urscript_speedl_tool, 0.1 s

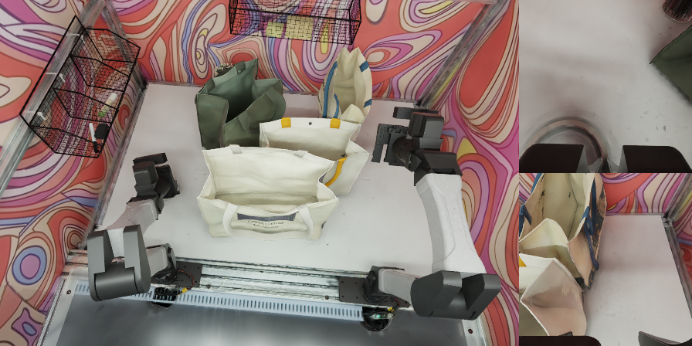R 370 730 456, 7 68 73, 100 0 -9, 73. L -273 937 458, 8 65 76, 98 -21 8, 4. Camera 961, 1 88 48, 100 -1 0

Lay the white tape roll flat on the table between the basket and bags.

speedl(in_tool([0.000, 0.000, 0.000, 0.00, 0.00, 0.00]), a=5) # right
rq_move(2) # right
speedl(in_tool([-0.015, -0.007, 0.012, -0.02, 0.01, -0.02]), a=5) # left
rq_move(255) # left
